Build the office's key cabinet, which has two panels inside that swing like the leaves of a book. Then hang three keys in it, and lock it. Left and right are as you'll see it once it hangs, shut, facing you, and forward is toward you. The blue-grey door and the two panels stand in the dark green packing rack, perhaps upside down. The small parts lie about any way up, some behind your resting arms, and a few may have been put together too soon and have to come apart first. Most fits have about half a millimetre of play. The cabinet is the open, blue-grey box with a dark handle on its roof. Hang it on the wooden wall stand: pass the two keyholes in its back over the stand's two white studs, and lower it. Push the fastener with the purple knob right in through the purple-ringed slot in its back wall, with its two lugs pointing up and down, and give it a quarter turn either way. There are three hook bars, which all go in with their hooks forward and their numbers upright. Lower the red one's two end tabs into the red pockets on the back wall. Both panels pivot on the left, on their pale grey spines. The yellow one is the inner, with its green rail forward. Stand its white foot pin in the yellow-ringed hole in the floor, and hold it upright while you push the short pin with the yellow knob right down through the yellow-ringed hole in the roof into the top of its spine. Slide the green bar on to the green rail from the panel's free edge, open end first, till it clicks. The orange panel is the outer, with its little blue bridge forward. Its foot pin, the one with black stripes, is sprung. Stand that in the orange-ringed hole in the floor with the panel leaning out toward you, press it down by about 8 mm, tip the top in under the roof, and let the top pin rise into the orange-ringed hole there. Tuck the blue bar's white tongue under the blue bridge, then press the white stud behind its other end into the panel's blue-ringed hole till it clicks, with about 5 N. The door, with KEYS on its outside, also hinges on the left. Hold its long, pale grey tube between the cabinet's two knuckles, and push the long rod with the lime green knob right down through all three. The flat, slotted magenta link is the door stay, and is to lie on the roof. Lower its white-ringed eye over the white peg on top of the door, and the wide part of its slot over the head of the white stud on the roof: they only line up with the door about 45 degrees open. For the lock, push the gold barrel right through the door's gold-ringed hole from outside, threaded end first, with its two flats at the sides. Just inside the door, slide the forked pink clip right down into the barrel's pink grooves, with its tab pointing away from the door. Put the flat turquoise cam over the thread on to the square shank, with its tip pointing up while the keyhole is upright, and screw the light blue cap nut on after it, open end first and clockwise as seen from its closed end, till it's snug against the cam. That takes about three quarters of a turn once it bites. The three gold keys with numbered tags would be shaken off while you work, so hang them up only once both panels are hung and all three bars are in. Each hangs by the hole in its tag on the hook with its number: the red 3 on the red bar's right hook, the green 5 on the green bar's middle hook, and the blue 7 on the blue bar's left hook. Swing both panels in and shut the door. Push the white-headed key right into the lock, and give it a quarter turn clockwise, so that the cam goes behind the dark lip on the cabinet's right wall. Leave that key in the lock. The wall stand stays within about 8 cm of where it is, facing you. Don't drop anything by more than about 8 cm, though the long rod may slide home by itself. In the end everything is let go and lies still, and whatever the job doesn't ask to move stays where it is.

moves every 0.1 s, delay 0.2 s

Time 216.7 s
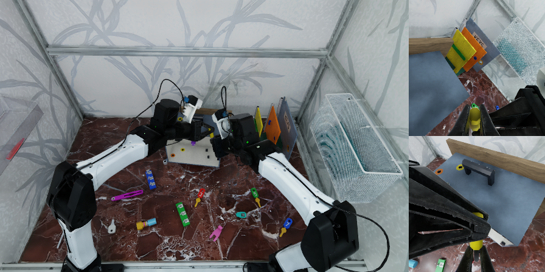C550 R514662380450559563584516552017 L513654387587535535550441436012

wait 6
R507497493498500499510
R513494486497500499510
R520482483500501499506
R525469482505502500500
R532476497507507499500
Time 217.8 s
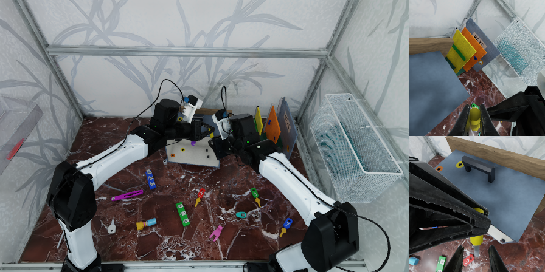C550 R516662378450561562584517551027 L513654387587535535550441436012

R536491511506510498500
R537507521504513496500
R539516526504514496500
R540521527504514495500
R540522528504514495500
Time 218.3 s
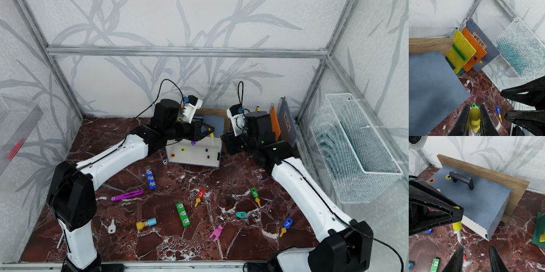C550 R528654380458555572590512542028 L513654387587535535550441436012

R541520528505514495500
R541519527506515496500
R541519525506514496500
R542519524506514496500
R544518524506515495500
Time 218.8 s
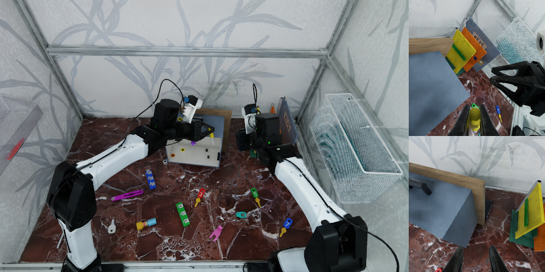C550 R543661389475553581596507526028 L513654387587535535550441436012

R543518523506515495500
R542520520504513496500
R538521516503512496500
R534521512502510497500
R528520509501508497500
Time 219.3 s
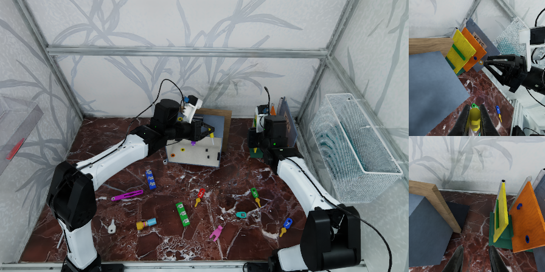C550 R557666397491549587600502509028 L513654387587535535550441436012

R521516506500506497500
R515516507499504498500
R511517507499503498500
R510518508498503498500
R510517507498502498500
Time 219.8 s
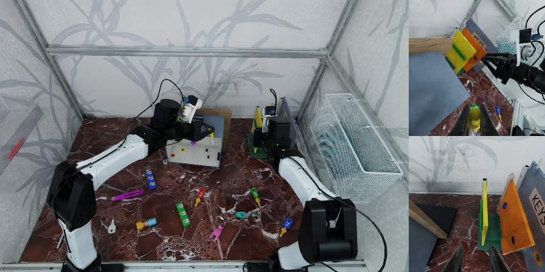C550 R563670400498548587600500503028 L513654387587535535550441436012

R510514507
R510511507
R509510508500502499500
R508508507
R507505505
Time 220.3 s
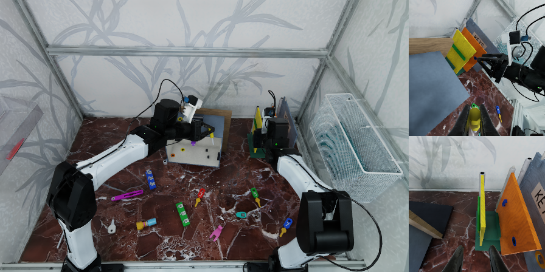C550 R564674402499551586600499501028 L513654387587535535550441436012

R507502504
R507501503
R507501503
R507501503
R506502502
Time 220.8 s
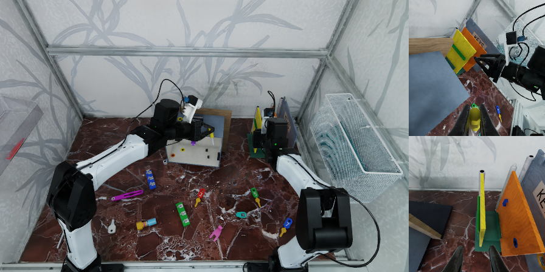C550 R565675403499551586600499501028 L513654387587535535550441436012

R503502501
hold
hold
R500502499
R500502499
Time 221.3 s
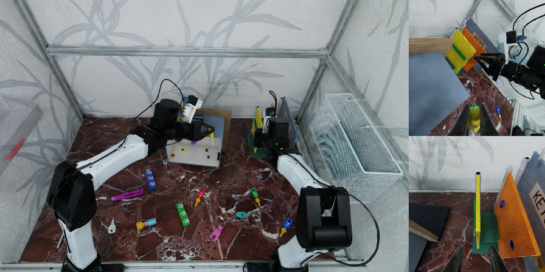C550 R566675403500550587600499500028 L513654387587535535550441436012

R500503499
R500503499
R500502499
R500502499
R500502499
R500502499
R500502499
R500502499
R500502499
R500502499
R500502499
R500502499
R500502499
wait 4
R501504506
R501508511
R501510516
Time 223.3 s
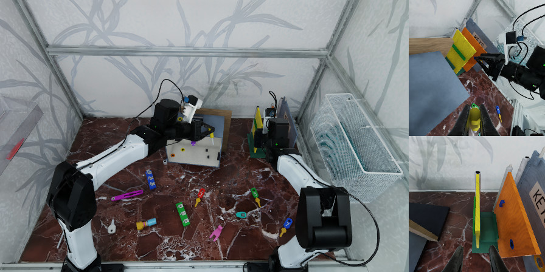C550 R566676403501550586600499500028 L513654387587535535550441436012

R501504518
R501495519504500500500
R500486518506500500500
R499483517506500500500
R499485516506500500500
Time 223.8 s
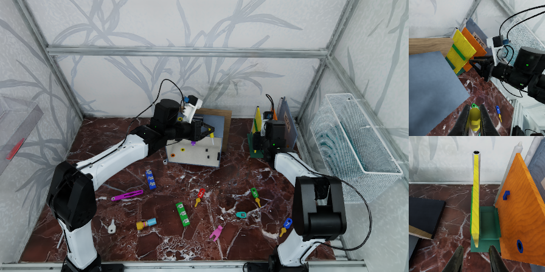C550 R567684407501555584600499500028 L513654387587535535550441436012

R500487516505500500500
R500489516505500500500
R500489515505500500500
R500487513505500500500
R500485511505500500500
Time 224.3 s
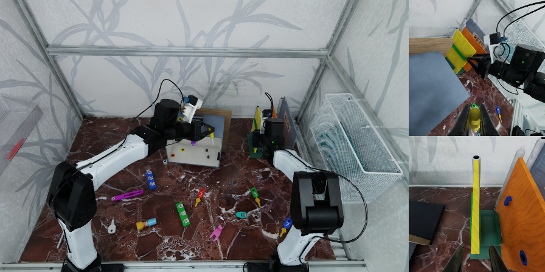C550 R567685410501554584600499500028 L513654387587535535550441436012

R500484509505500500500
R500484509505500500500
R500485508505500500500
R500485508505500500500
R500487507504500500500
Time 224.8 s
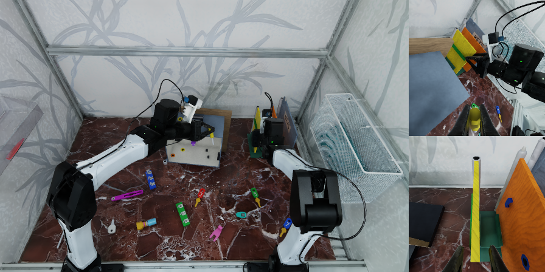C550 R567685411501553585600499500028 L513654387587535535550441436012

R500492504
R500497502
hold
hold
hold
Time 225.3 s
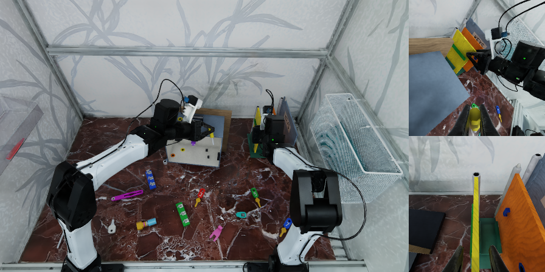C550 R567681413501550587600499499028 L513654387587535535550441436012

R500501499500500500472
R500500499500500500472
R500500499500500500490
R500500500500500500495
R500500499500500500495
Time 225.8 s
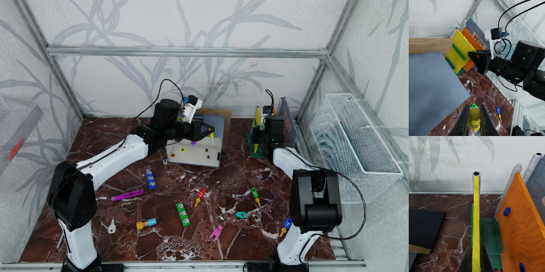C550 R567682413501550586600499500006 L513654387587535535550441436012

R500500499500500500495
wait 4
R500496499499500500495 L494503498505504501490
R500492498498500500495 L489505496511507503490
R500487497 L484511491517512504490
R500483497 L479514487520514505490
R500479495497500500495 L472513484523515505490
R500476493497500500495 L470506481526516503490
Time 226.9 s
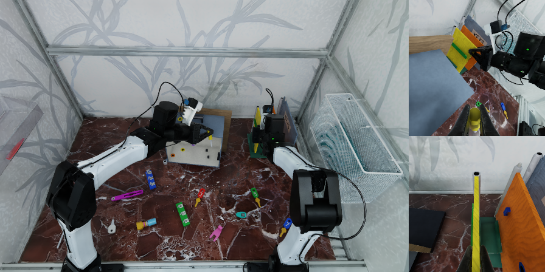C550 R567681413501552585600499500006 L511660386587536532548449428012

R496473486494504502495 L469504480528517502490
R491473479492508505495 L469505480528517502490
R484478468490512506495 L472506481527516502490
R476483460490514507495 L475507482525515502490
R473487458491514508495 L478504483523513501490
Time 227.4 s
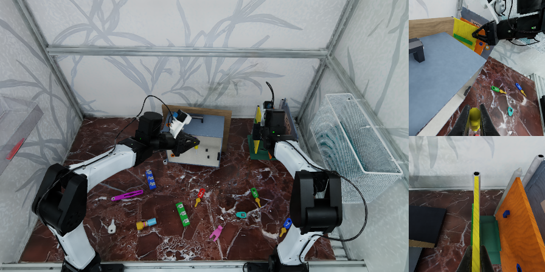C550 R566677410504560580600500496006 L498668383590534528538473412012

R472492456491514509495 L478504485522512500490
R472495456492514509495 L477505486522510500490
R472498454492514509495 L476506488522510500490
R472500452492513508495 L476507490521509501490
R472503449493513507495 L475506492522508501490
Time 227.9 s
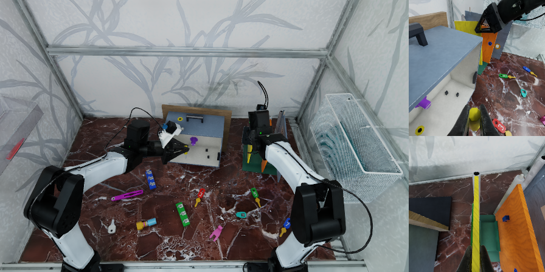C550 R555676398513567573598502481006 L489675380592530527530494405012

R474504449493513506495 L475507493521507501490
R476507447494513505495 L475509494520507501490
R478508447495512504495 L476509496520507502490
R479510447495512503495 L477511497520506502490
R479510447496510502495 L478515497518506503490
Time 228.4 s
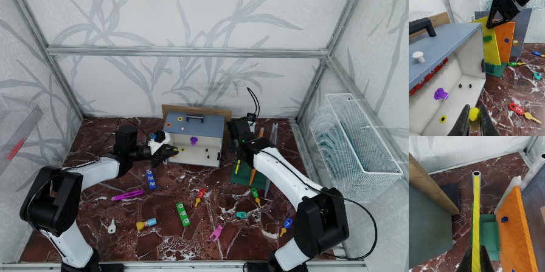C550 R543675384518569570595505470006 L479678382592526530526517405012

R480510447497509502495 L479520497517505503490
R481510448498508501495 L480521498515505503490
R478509451499505501495 L482520498515505503490
R474509454500502502495 L483518499516505503490
R472508458501500502495 L484517499515504503490
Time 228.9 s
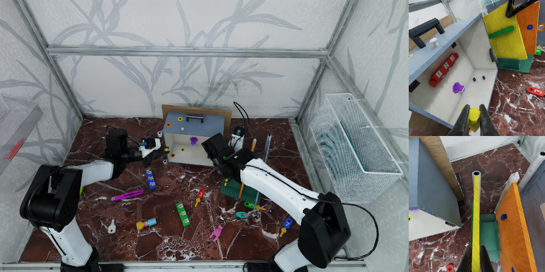C550 R531676369524567570593504464006 L471683385591523534523539411012

R468506464504499504495 L484517500517504504490
R463504470506498505495 L484516501519504505490
R472503481505499506495 L488513498514504504490
R468501489507500508495 L490513499515505504490
R462497494510500511495 L491512500516505504490
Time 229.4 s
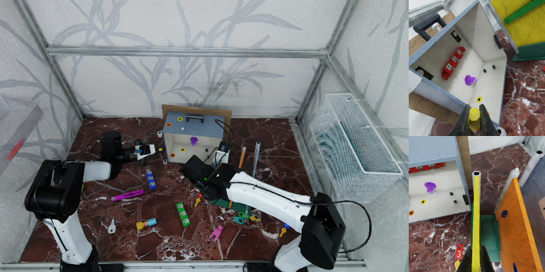C550 R519677358521562576595504470006 L464687389590519538520559422012

R462496495510500512495 L493512499513505503490
R452492498512499516495 L493510501513504504490
R444488500514499521495 L494506502515504504490
R439486502515499523495 L494505503515504504490
R434484502516498526495 L494505505516504504490
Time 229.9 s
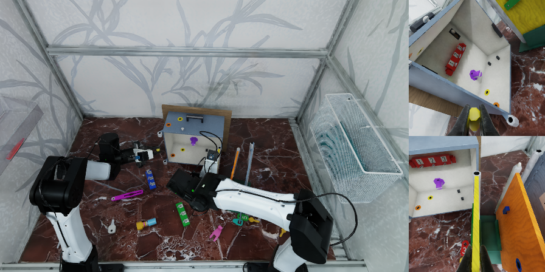C550 R511679355522556580596502473006 L462690391590517539515573434012

R435483502515498527495 L494504505516504504490
R440482501514498526495 L495503504515504504490
R451482502512500524495 L496503501511503503490
R455483504511500525495 L496504502510503502490
R457483505509499525495 L496506502509503502490
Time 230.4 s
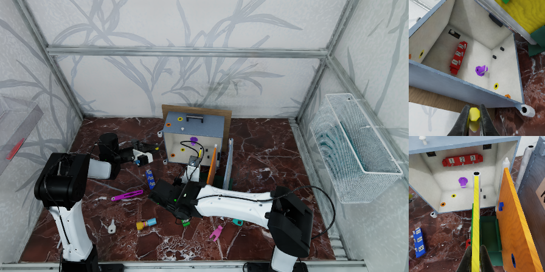C550 R496681354513550586598508480006 L460691394590514541510585449012

R457484505509499525495 L495507503509503503490
R458484505508499525495 L496506501507503502490
R463485507507500525495 L497504500505503502490
R469485508506501525495 L497505499503503501490
R473486510506502525495 L497507499502502501490
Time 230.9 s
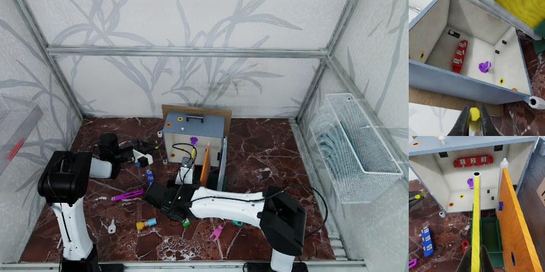C550 R492681355511547587598509483006 L460692397590512542507591459012

R476486512506503525495 L497508499502502501490
R478487513506504525495 L497508499
R478487511505503525495 L497506498
R479487510505503524495 L497505497
R479487509505503524495 L497505497
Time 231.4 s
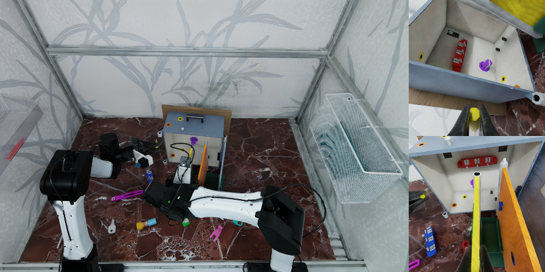C550 R490681356509547588598510484006 L460693398590511542505593464012

R479487508505503524495 L497506496
R480487508505504524495 L497506496
R480487507505504524495 L498506496
R480487507505503524495 L499505497
R480487507505503523495 L500504497
